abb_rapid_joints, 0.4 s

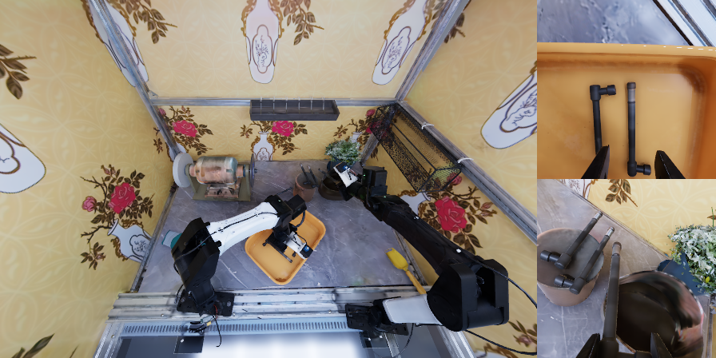R joints 11 89 67 -11 -7 -31, 450 -198 217, 79 27 -55, 52 -77 36, 36. L joints -48 101 80 -65 14 77, 193 25 114, -15 -21 -97, -82 58 0, 32. Camera -45 74 796, 64 5 -77, 8 -100 0
T_ROB_R: MoveAbsJ [11.1,88.9,66.6,-11.3,-7.3,-30.6], vmax, fine, tool0;
T_ROB_R: g_MoveTo 36.2;
T_ROB_L: MoveAbsJ [-48.0,101.2,80.5,-64.8,14.4,76.9], vmax, fine, tool0;
T_ROB_L: g_MoveTo 32.1;

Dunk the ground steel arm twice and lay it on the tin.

T_ROB_R: MoveAbsJ [22.8,93.9,58.4,15.3,5.4,-6.1], vmax, fine, tool0;
T_ROB_R: g_MoveTo 0.0;
T_ROB_L: g_MoveTo 32.3;
